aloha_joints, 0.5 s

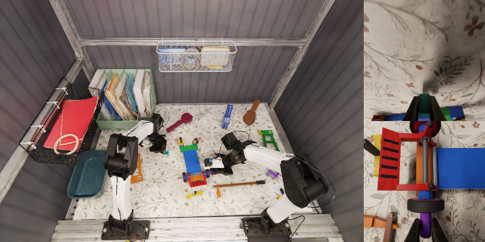R joints 23 95 53 -38 -32 -71, 238 -99 52, -9 55 -83, 99 15 -1, 13. L joints -14 121 89 -58 15 -91, 374 161 29, -7 -26 -96, 97 -23 -1, 12. Camera -107 67 894, 63 -1 -78, -2 -100 0
[-0.246, 2.114, 1.550, -1.007, 0.254, -1.582, 0.14, 0.409, 1.659, 0.927, -0.661, -0.561, -1.236, 0.15]

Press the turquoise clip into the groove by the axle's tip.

[-0.205, 1.857, 1.233, -0.761, 0.386, -1.197, 0.00, 0.409, 1.659, 0.927, -0.661, -0.561, -1.236, 0.00]
